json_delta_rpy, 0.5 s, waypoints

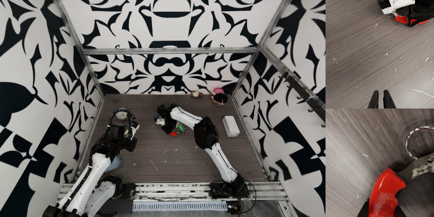R 370 10 14, -2 -1 -100, 83 -55 -1, 29. L 237 217 158, 54 -32 -78, -50 -87 1, 5. Camera -116 62 885, 62 -1 -78, -1 -100 1

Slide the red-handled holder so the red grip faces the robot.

{"right": {"position": {"x": 1.0, "y": 1.0, "z": 1.0}, "grip": 0.28}, "left": {"position": {"x": 0.1, "y": 0.0, "z": 0.2}}}
